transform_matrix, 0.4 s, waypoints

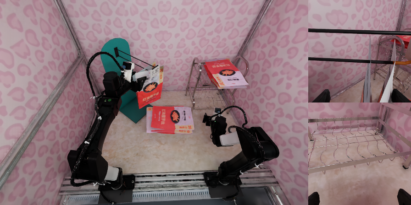R 384 -347 105, 92 -27 -28, -26 -96 7, 94. L 426 158 441, 79 -62 -3, -62 -79 2, 75. Camera -145 95 870, 66 -2 -75, -3 -100 0
right matrix: 0.286 -0.259 0.923 0.384 -0.004 -0.963 -0.269 -0.347 0.958 0.073 -0.276 0.105; gripper: 0.094
left matrix: 0.040 -0.618 0.785 0.426 -0.003 -0.786 -0.618 0.158 0.999 0.022 -0.033 0.441; gripper: 0.075

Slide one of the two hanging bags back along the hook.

right matrix: 0.285 -0.259 0.923 0.384 -0.005 -0.963 -0.269 -0.347 0.958 0.073 -0.276 0.105
left matrix: 0.024 -0.618 0.786 0.424 -0.001 -0.786 -0.618 0.157 1.000 0.014 -0.019 0.445; gripper: 0.054
